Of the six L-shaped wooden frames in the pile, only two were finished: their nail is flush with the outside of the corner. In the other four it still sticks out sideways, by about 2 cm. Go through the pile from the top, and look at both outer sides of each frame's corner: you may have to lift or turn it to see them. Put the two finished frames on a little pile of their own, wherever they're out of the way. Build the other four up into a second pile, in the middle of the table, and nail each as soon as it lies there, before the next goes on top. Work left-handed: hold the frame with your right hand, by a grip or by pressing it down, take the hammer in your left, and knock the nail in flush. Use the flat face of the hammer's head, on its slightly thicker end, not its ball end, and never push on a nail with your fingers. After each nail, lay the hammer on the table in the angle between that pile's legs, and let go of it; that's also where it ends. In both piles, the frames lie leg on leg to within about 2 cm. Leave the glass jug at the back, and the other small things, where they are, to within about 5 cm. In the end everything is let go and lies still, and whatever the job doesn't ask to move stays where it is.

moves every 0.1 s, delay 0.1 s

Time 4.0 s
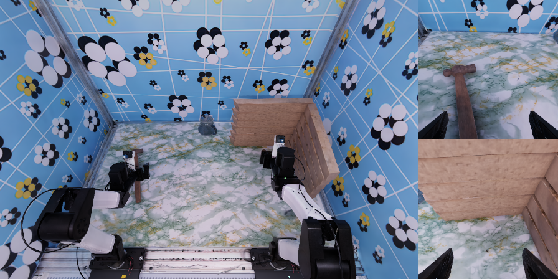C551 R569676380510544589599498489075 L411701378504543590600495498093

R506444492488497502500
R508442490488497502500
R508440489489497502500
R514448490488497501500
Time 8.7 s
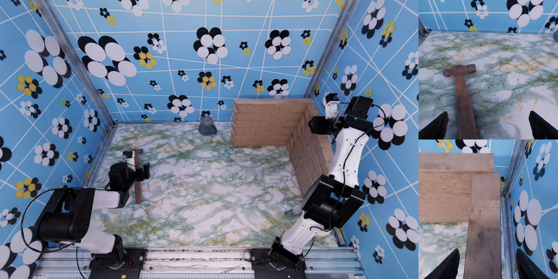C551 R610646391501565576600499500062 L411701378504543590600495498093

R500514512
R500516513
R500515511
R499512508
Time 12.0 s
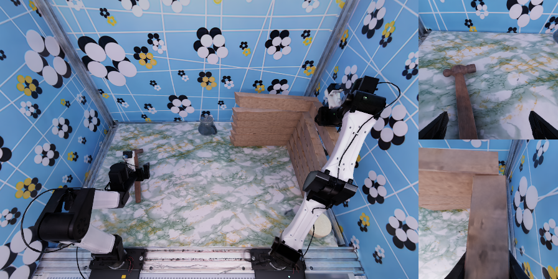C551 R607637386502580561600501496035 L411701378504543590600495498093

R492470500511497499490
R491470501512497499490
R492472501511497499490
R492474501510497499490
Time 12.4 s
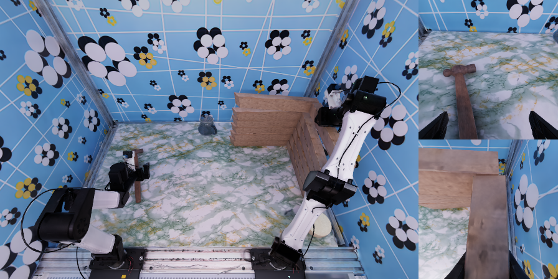C551 R607637386502580560600501496035 L411701378504543590600495498093

R492474500510497499490
R494477500508498499490
R496482499506499499490
R499491500503499499490
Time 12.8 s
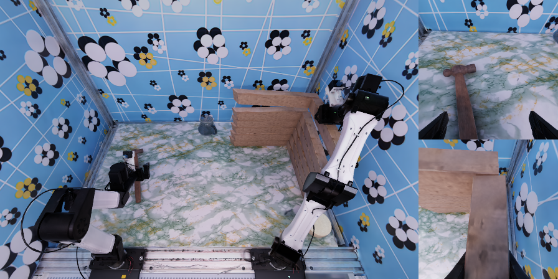C551 R605631386501575566600501498035 L411701378504543590600495498093

R501504500
R503510501497501501490
R503510501497501501490
R503510501497501501490
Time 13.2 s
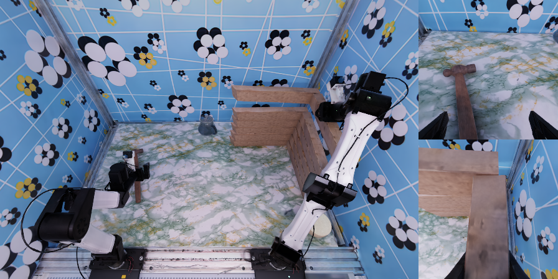C551 R604628386500573569600501500035 L411701378504543590600495498093

R503505501
R502502501
R502502501
R496503500500499499490 L502494500499501500500
R490504498500498499490 L504488501498503501500
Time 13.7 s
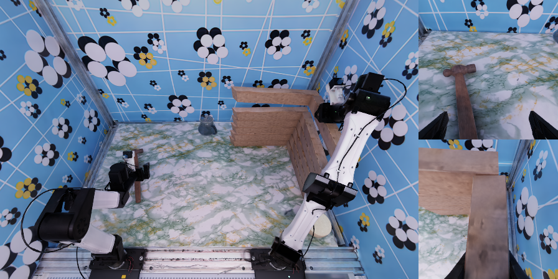C551 R605630386499574567600502499035 L411701378504543590600495498093

R476504495500495499490 L509474502497505502500
R463498495503492497490 L512460505497508503500
R466492497505492497490 L512465504497507503500
R464492497505491497490 L513470501493508503493
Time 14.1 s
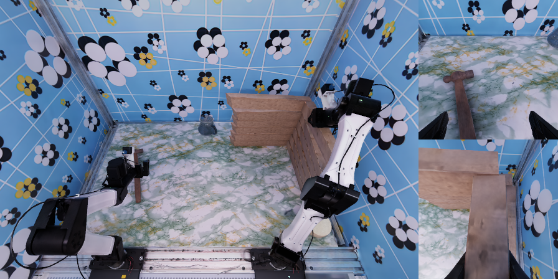C551 R597635384495576564600503504035 L413692380507543590600496494093

R466495499505491497490 L515477497489509503493
R461503499503490498490 L517469497489511504500
R469503499502492498490 L513474497492509503500
R468502500502492498490 L514475495492509503500
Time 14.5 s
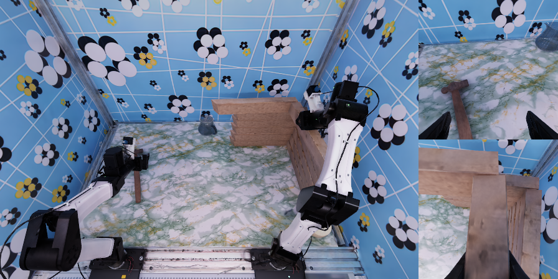C551 R585635383489575565599502514035 L416682381512548587599498487087

R468501501503492498490 L515476494490509503500
R463503500503491498490 L517466496490510504500
R470501500502493498490 L513470497494508503500
R470501500502493499490 L513473494493509503493
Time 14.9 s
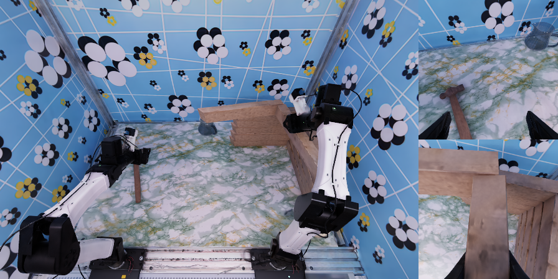C551 R573638382483575564597501524035 L420672382518554582598499479087

R469501502503493499490 L513477492490509503493
R462505501502492499490 L517465495491511503500
R470503501501494499490 L513473497493509503500
R469502502502494499490 L513479494491509503500
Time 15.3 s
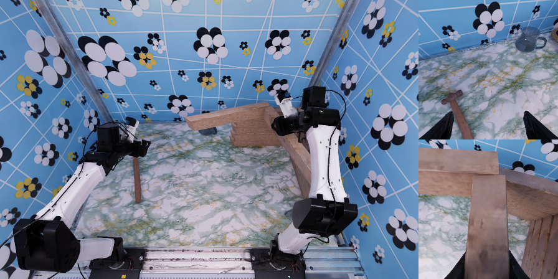C551 R562640382477574563594501534035 L424660383523558579596501472081

R469502504502495499490 L514481492489509504500
R464505504502494499490 L517471495489511504500
R471503504502495499490 L513477494492509503500
R471503505502495499490 L512479492491509503493
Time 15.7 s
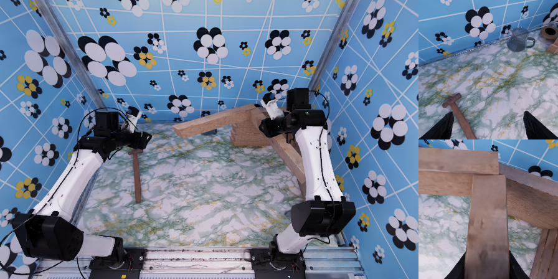C551 R550642382471574560590500543035 L428650384527563573593502464081

R470502506502496499490 L514481490489509503493
R464503508502494499490 L517471494489511503500
R471504507502495500490 L513479492491509502500
R470508510501495500490 L516485489491509503500
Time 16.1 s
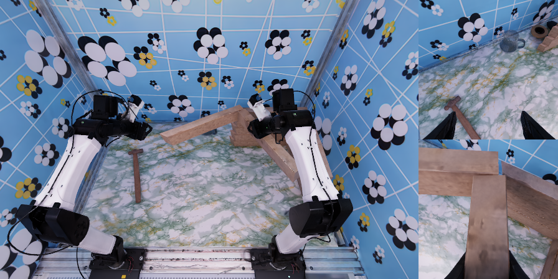C551 R539642382466573559586499551035 L432640385531567568590502457074

R469511513500495500490 L520490487490510503500
R462513515500494499490 L526484492491512503500
R469512515499495499490 L518490492492509502500
R468511516500495499490 L522497490492510502500
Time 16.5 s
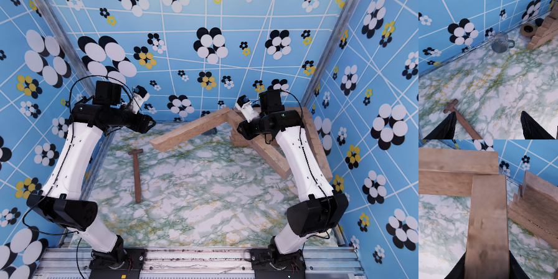C551 R528644382461573556581499559035 L438633385535570562586502449074

R468508518501496499490 L528502488492511502500
R464503520503495500490 L535499492494513501500
R468499518504496500490 L527500493495510501500
R471497517504496501490 L522503493495509501500
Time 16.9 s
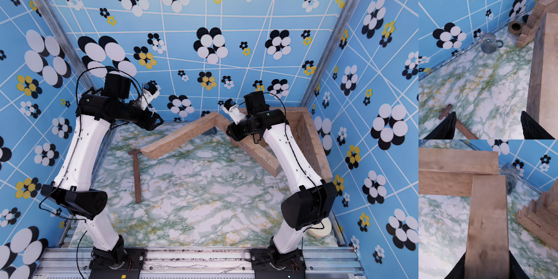C551 R518650384458575550576500565035 L447631385540573555580502440074

R477496516504498501490 L520504492496508501500
R478495517504498500490 L521503493497508500500
R479496516503498500490 L520503494497507500500
R482497514503498500490 L516502496498506500500
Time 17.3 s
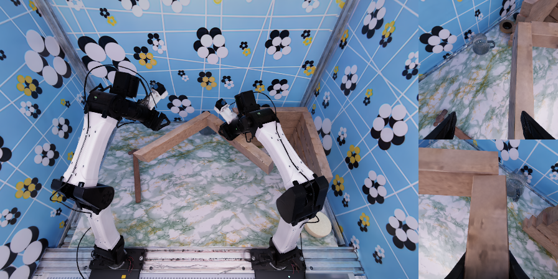C551 R511650386455575549573499569035 L453631384544574551575501434074

R487498512 L512502496498505500500
R489498511 L511503495498505500500
R488497511503499500490 L511502496498505500500
R487497512 L512501496498505500500
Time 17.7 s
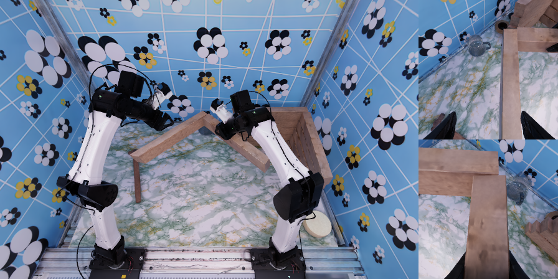C551 R508651387454575548571499570035 L457631384545574549573501432074

R486496512503499500490 L512502497498505500500
R488496512503499500490 L509504496497504500500
R491495511503500500490 L505504495497503500500
R494496509 L503503495498502500500
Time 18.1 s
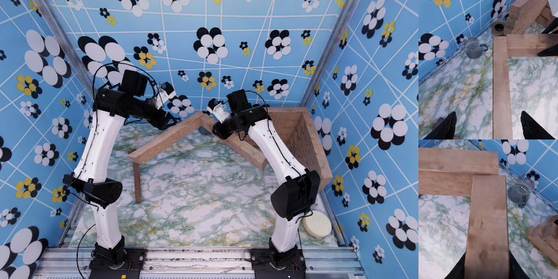C551 R505651388453575547570499572035 L460631385547574548571501430074

R495496509 L503502495
R495496509 L503502495
R495496509 L502499495
R496497507 L502499496
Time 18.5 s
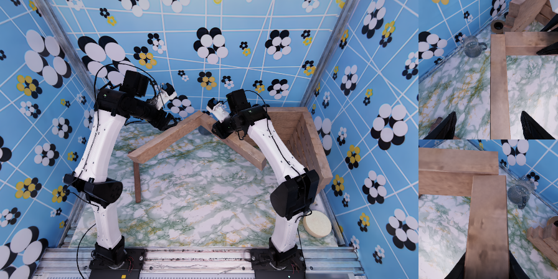C551 R504651389453574547570499572035 L460632385547575547571500429074

R498498505 L501499496
R500499503 L500499497
R501498502 L500499497
R501498501 L499498497
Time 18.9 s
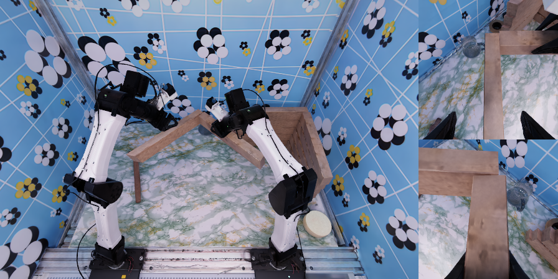C551 R504651390453574548570497572035 L461632384548575546570500428074

R500499501 L499498498
L499497498
L499497498
L500497499
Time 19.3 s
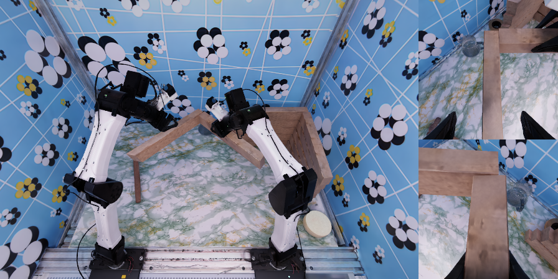C551 R504650390453574549570497571035 L461632384547576545570499428074

L500497499
hold
hold
hold
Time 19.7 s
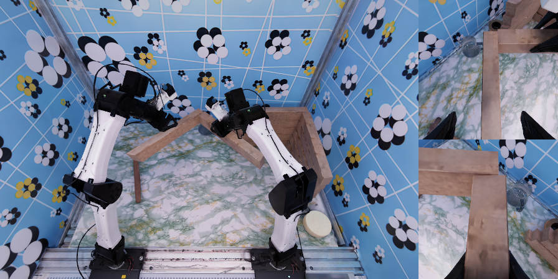C551 R504650390453574549570497571035 L460632383548575546570499428074

hold
L503507503
L507514505
L511521508501501500494
L512519513503500499494
L511513516505500499500
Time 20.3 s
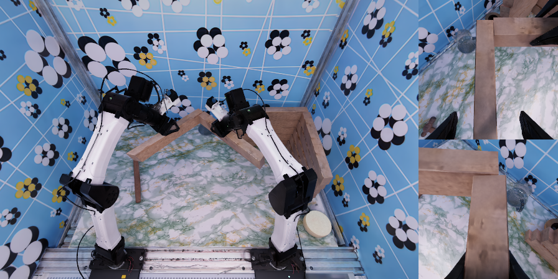C551 R504650390453574549570497571035 L462638382547578541568497427070

L509509517506499498492
L507506516506498498492
L505505513505498499500
L504502512504498499500
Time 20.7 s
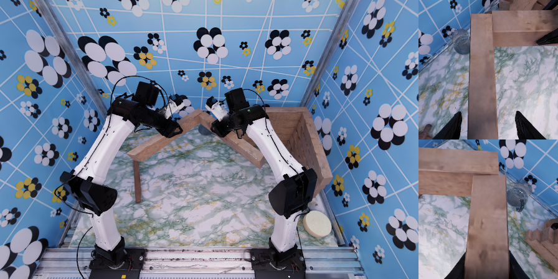C551 R504650390453574549570497571035 L465644385548577541567498426062

L502500510504497499500
L501502509503497499495
L501505509502497500495
L502505509502497500500
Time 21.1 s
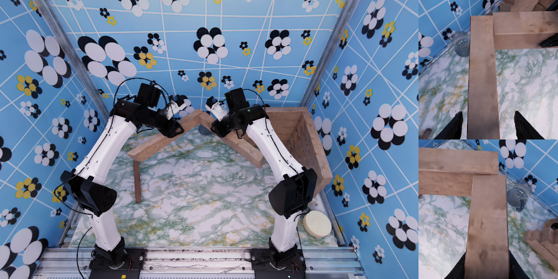C551 R504650390453574549570497571035 L466646386549576543567499426058

L502505509502497500500
L501504508501497500493
L500501507502497499493
L500500507502497499500
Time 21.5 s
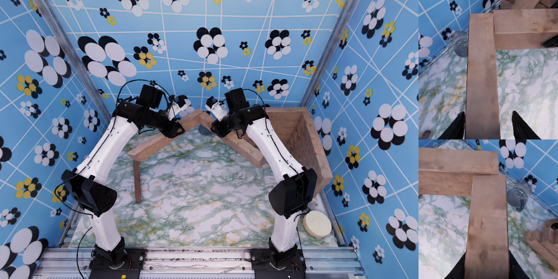C551 R504650390453574549570497571035 L467647387549576543567499426053

L499500506
L499498505
L499498505
L499498504501498500490
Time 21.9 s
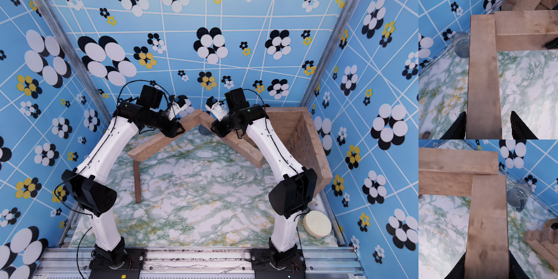C551 R504650390453574549570497571035 L467647387549576544568499426051

L499499503501499500490
L499499502500499500494
hold
hold
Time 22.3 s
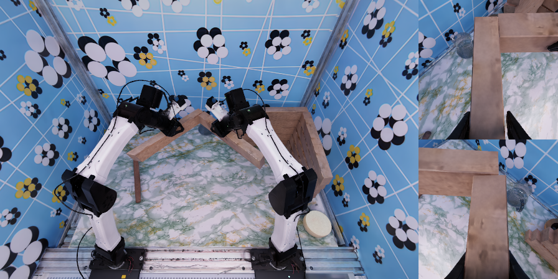C551 R504650390453574549570497571035 L467647388548575545569500427041

hold
L500499500500500500460
L500499500500500500460
L500500500500500500471
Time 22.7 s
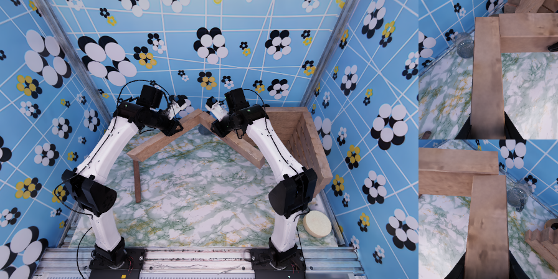C551 R504650390453574549570497571035 L467647388548575545569500427030

L500499500500500500471
L500500500500500500471
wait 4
R501500499500500500540
R501501499500500500540
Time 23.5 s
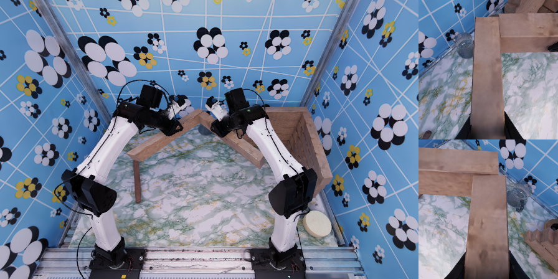C551 R503650390453573549570497571038 L467647388548575545569500428030

R501502499499500499539
R506512494496500495508 L506493503502502496490
R508515492494501494500 L509488504504502494490
R508516492494501494500 L510488504504502494490
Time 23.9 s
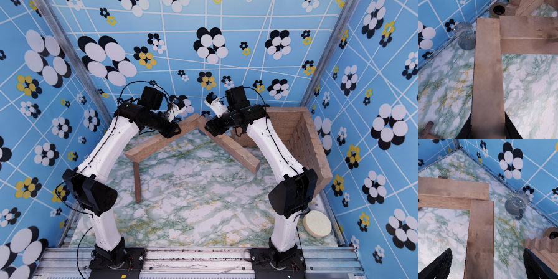C551 R502646392449568552570498571079 L465650387543580543570501429030

R508516493495501494500 L510488504504502494490
R507513494496500495500 L508489504503502494490
R505511496497500496500 L506491502502502495490
R503509497498500497500 L504493501501501497490
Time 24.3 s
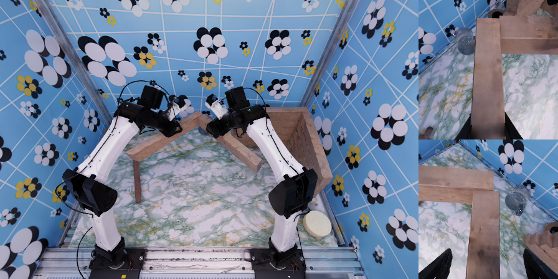C551 R503648391452572550570498571079 L466649388546577544569501427030

R502507498 L502495500
R501504499 L500496500
L499497501
R499498500 L499497501
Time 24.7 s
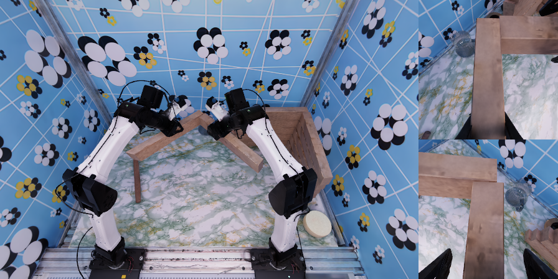C551 R504651390454574549571497571079 L467648388548576544568500427030

R499498500 L499498500
R499498500
R499498500
R499498500
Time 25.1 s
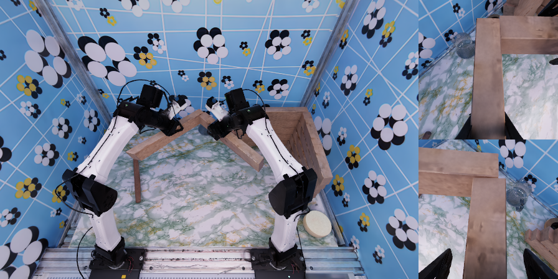C551 R504650390454574549570497571079 L467647388548575545568500427030

R499498500
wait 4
R502495498
R505490494
R513481487
R521473481
R519477483
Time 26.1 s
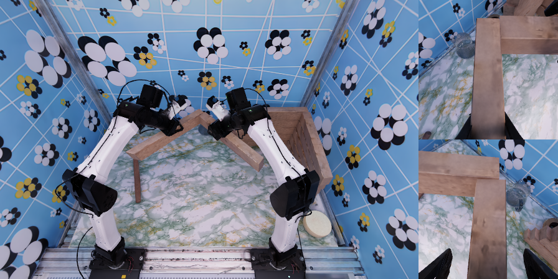C551 R505648388453573550570497571079 L467647388548575545568500427030

R527477484499502501500 L495503501500499500490
R533481485498504501500 L492505502500497500490
R534485485498505501500 L491507502
R538490487498506500500 L482509505501495500490
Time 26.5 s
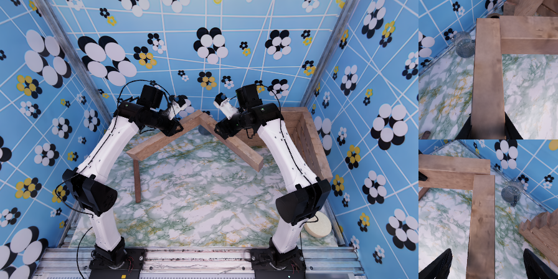C551 R513641384455572552573496569079 L467649388548576544569499427030

R541498489498507500500 L474507508503493500490
R544507491496508500500 L470504509504492499490
R545512494496509500493 L465500510506491499490
R544511496497509500493 L464499511508491499490
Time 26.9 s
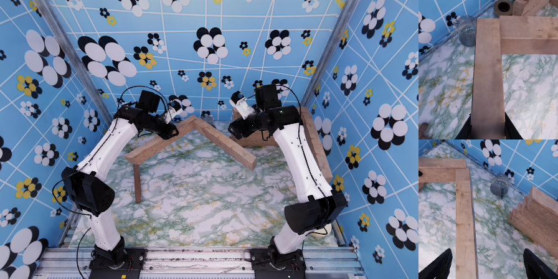C551 R527637381460572557579495561078 L460657390544579543573496432030

R543510497498509500500 L462501511508490499490
R529505499499506501500 L473497509507493499490
R529504501500506501500 L473498510507492499490
R533504503501506501500 L471500511507492499490
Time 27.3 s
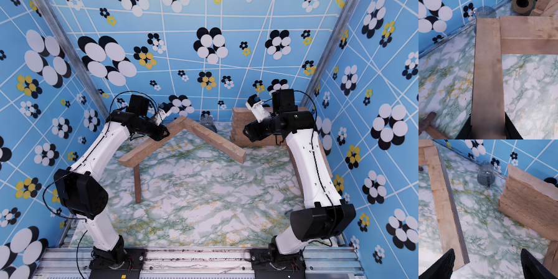C551 R540640379467573559585496553073 L449661393539579547579497439030

R542507503500508501500 L466506511506491500490
R532504503501506501500 L472501509506493500490
R529503504501505501500 L472500510506492500490
R532504505501506501500 L471500511507492500490
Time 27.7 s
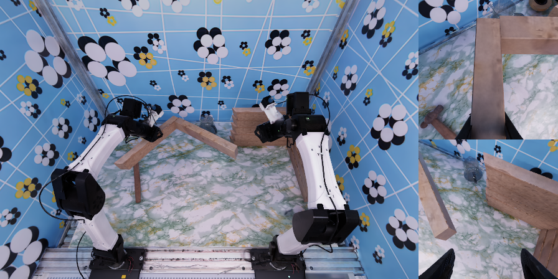C551 R552641379473573562590496544073 L440666396535579551584497447030

R540505505501508501500 L466505512506491500490
R532505505501506501500 L472501509506492500490
R530504505501506501500 L470501510506492501490
R532504506501506501500 L470503512506492501490
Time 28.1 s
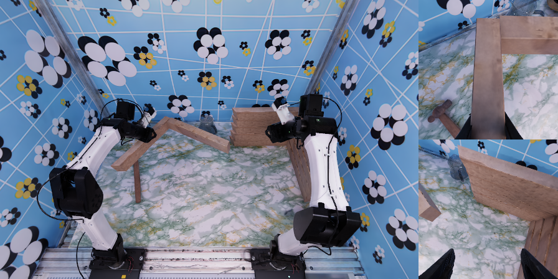C551 R563643379478573565593495536073 L430671399531578554589497454030

R542505506501508502500 L465508514506491501490
R532506506500506501500 L472507511505492501490
R531508508500506502500 L470510513504491501490
R534511509499506502500 L470514515503491501490
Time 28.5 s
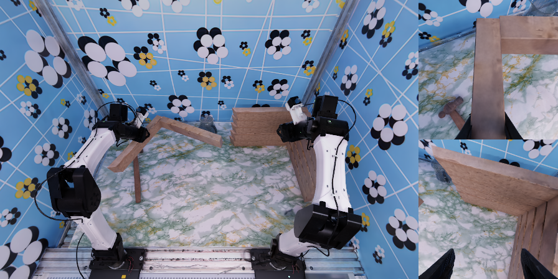C551 R574642379485572568596494527073 L421673402526577558592498461030

R542513511499508502500 L466519517503490501490
R535514511498506502500 L471520514502492501490
R533513512499506502500 L469523514501492501490
R536510513500506502500 L468523515501491502490
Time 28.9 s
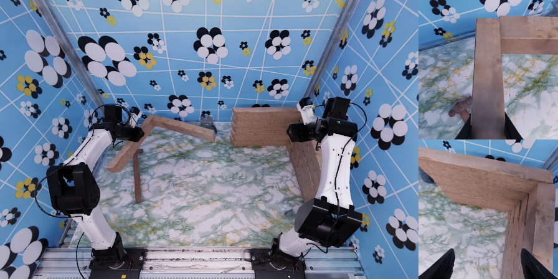C551 R585644380491572569598495519073 L413677405521576561595498469030

R545508513501509501500 L464523518502490501490
R536507512500506501500 L471518514502492502490
R532504513501505501500 L468519515502491502490
R532501512502505500500 L466519516502490502490
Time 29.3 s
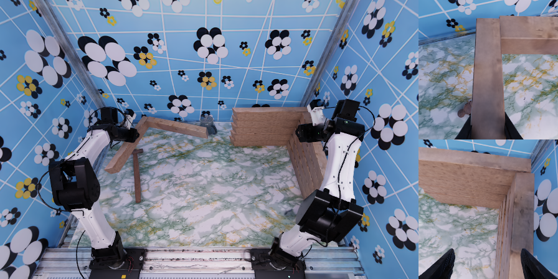C551 R596647381496573569599496510073 L404683409516577562597498477030

R536502512502507500500 L463521519503489502490
R532503511501506501500 L457522521503488502490
R526503511501504501500 L455519523503487503490
R522502510501504501500 L456514524504488503490
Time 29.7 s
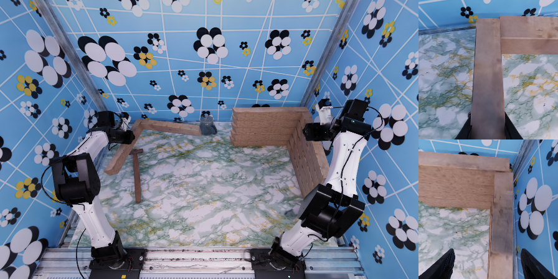C551 R604648382501572569600495504073 L395692412511578561599497486030

R516502508 L457511526506488504490
R512501508 L460509526507489504490
R510502507 L463508524506490504490
R509502507 L471504520506492503490
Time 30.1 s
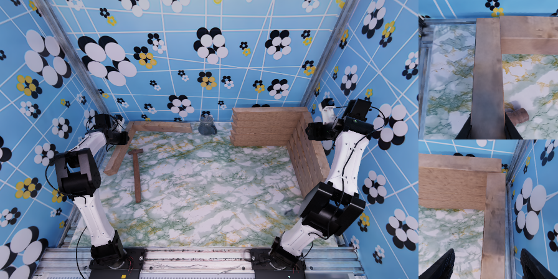C551 R606648383502572570600495503073 L384699417504579561600497497030

R509502507 L476503516506493503490
R509502507 L480502514506495504490
R508502505 L481502515506495504490
R505502503 L482502514505496504490
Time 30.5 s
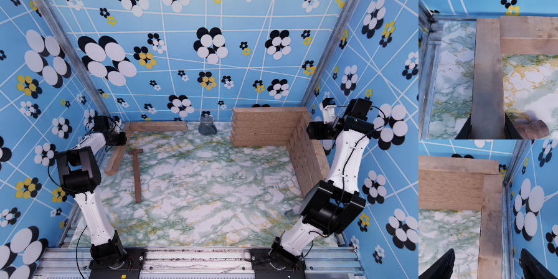C551 R608648384502572570600495502073 L379704419501579562600497502030

L482501513505495504490
R499498501 L483497511505496504490
R499498501 L485495511506496504490
L486496511506497504490
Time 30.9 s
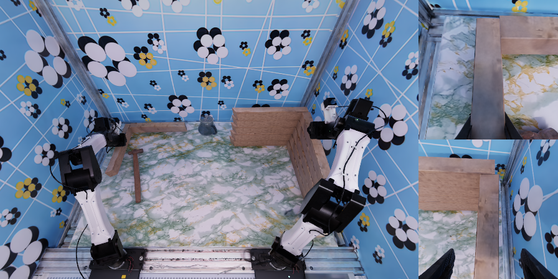C551 R609648384503572570600496501073 L377708420500579561600497504030

L487498511506497504490
L487500509505497504490
L488499508504497504490
L488497506504497504490
